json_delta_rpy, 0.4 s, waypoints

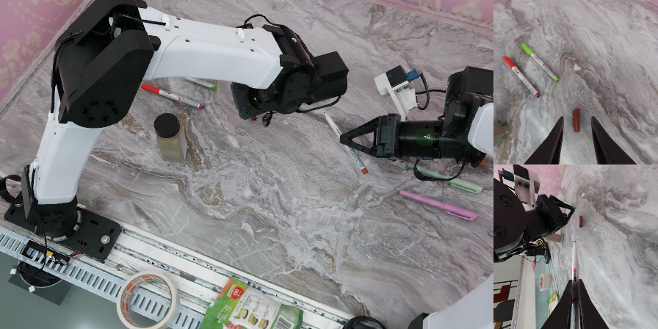R 293 -111 106, -5 87 -49, 47 -41 -78, 9. L 348 89 65, 44 46 -77, 71 -70 -1, 36. Camera -84 -78 703, 40 16 -90, 38 -93 0

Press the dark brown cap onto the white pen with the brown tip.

{"right": {"position": {"x": -0.2, "y": 0.0, "z": -0.1}, "rotation": {"roll": 0.1, "pitch": 0.1, "yaw": 0.0}, "grip": 0.00}, "left": {"position": {"x": -6.9, "y": -6.5, "z": -9.0}, "rotation": {"roll": -12.0, "pitch": 12.7, "yaw": -1.9}}}
